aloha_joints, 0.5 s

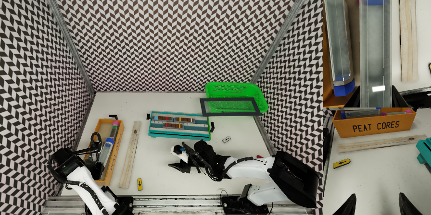R joints 52 81 25 27 -19 -12, 181 22 107, 24 85 -46, 96 -26 0, 56. L joints 49 44 39 -73 22 54, 131 363 128, 40 -10 -91, -14 -99 4, 37. Camera -129 80 883, 63 -1 -77, -1 -100 1
[0.860, 0.771, 0.689, -1.269, 0.390, 0.944, 0.39, 0.904, 1.411, 0.441, 0.466, -0.338, -0.203, 0.60]

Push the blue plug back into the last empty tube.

[0.883, 0.740, 0.599, -1.154, 0.371, 0.909, 0.27, 0.904, 1.411, 0.441, 0.468, -0.338, -0.203, 0.60]
